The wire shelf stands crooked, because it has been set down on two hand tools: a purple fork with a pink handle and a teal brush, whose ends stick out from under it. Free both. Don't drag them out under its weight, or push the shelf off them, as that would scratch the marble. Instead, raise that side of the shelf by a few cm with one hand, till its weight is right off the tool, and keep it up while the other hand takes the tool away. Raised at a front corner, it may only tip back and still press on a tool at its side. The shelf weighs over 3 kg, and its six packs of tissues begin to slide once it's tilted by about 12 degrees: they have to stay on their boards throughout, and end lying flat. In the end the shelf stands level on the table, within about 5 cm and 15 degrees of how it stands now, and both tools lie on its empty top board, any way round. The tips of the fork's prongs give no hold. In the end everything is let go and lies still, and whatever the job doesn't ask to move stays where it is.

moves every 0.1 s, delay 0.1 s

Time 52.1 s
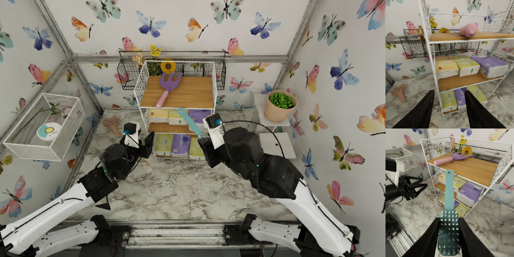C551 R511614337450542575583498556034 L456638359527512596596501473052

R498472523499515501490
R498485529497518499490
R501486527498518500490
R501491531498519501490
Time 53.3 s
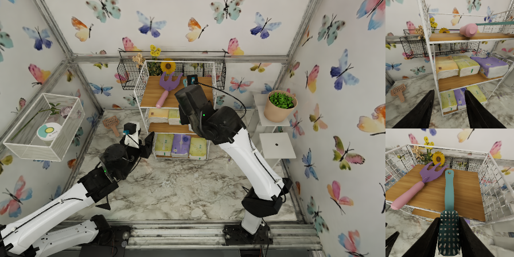C551 R502612371488548587599498515033 L456638359527512596596501473052

R507501531502509502490
R505502527502507501490
R505501522502506502490
R503500518502504503490
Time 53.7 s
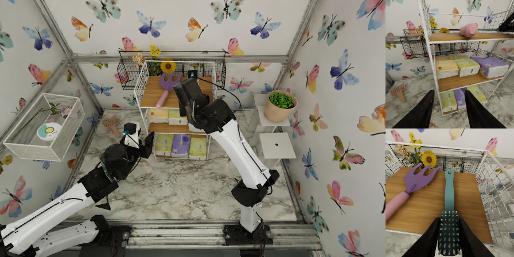C551 R503615381495548587600497507033 L456638359527512596596501473052

R502499511502502502490
R502497508502502503490
R500498506501501503490
R500498504
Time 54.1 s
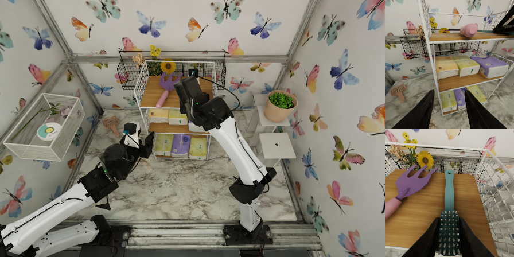C551 R503616383497548588600497505033 L456638359527512596596501473052

R499497502501500502520
R499494499502500502520
R500486489503500502518
R501479478504500502500
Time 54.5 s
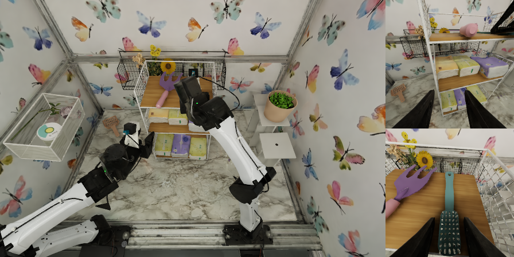C551 R503616383497548588600497505052 L456638359527512596596501473052

R503473466505499502500
R506469458506498503500
R512468458506499503500
R515473466505501503500
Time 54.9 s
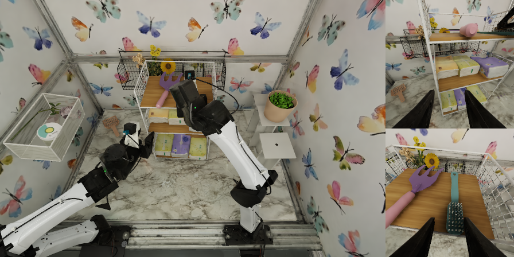C551 R501610374492545589599497510052 L456638359527512596596501473052

R513480473504501503500
R509489479
R508492480502501500500
R508490482
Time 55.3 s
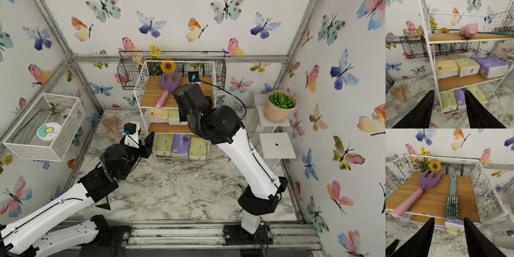C551 R502606367491542590599498511052 L456638359527512596596501473052

R510489483503501501500
R511488485503501502500
R510488485503501502500
R508488488503501503500
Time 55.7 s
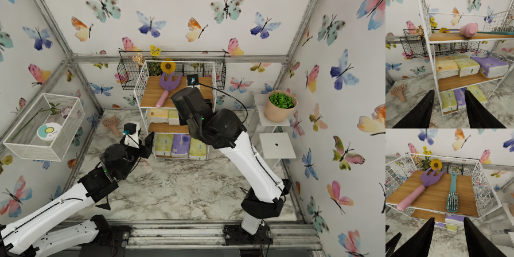C551 R503606364490542590599497512052 L456638359527512596596501473052

R507489489502501503500
R508491490502501503500
R508491491502501502500
R508491492502501502500
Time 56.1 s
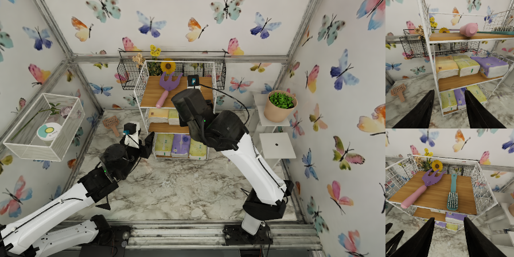C551 R502605362489541591599497513052 L456638359527512596596501473052

R508491494502502503500
R508492494502502503500
R507492494502502502500
R507492494502501502500
R506492495502501502500
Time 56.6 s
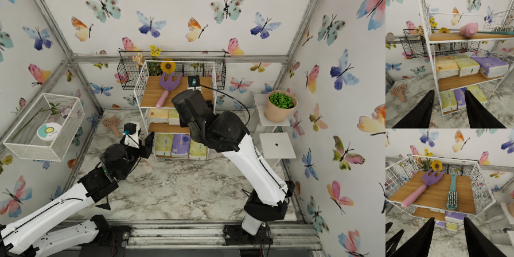C551 R503604361490540591599497512052 L456638359527512596596501473052

R506494497
R503497499
hold
R498502501
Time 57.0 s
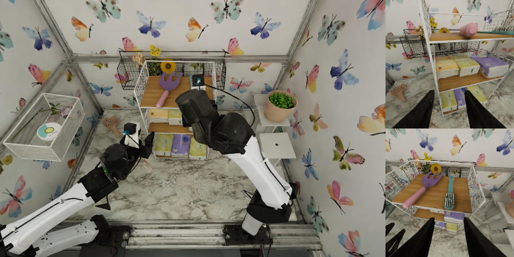C551 R505602360490538592599499511052 L456638359527512596596501473052

R498502501
R498502501
R498502501
R498502501
R498502501
R498502501
R498502501
R498502501
R498502501
R498501501
R499501500
hold
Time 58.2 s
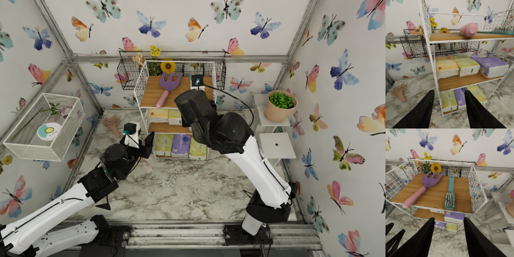C551 R504603361490539592599498511052 L456638359527512596596501473052

hold
hold
hold
hold
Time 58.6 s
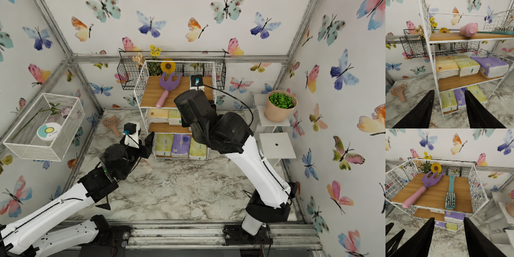C551 R504603361490539592599498511052 L456638359527512596596501473052

hold
hold
hold
hold
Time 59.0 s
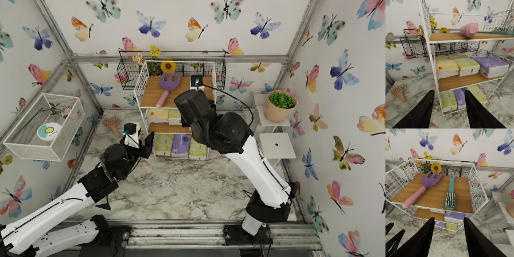C551 R504603361490539592599498511052 L456638359527512596596501473052

done
